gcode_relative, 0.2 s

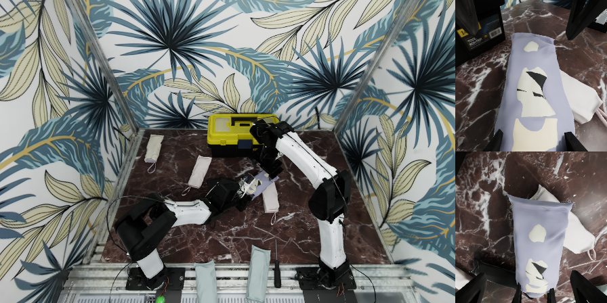R 364 -96 155, 5 3 -100, -74 -67 -6, 87. L 301 -38 88, 55 -66 -52, -76 -65 3, 51. Camera -110 61 881, 62 -1 -78, 0 -100 1

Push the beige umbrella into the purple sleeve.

T1 G91 G1 X0.0 Y0.3 Z14.9 A0.8 B-1.8 C-0.3 S87.6
T2 G91 G1 X-8.1 Y29.1 Z2.2 A-0.4 B-0.4 C2.3 S9.9
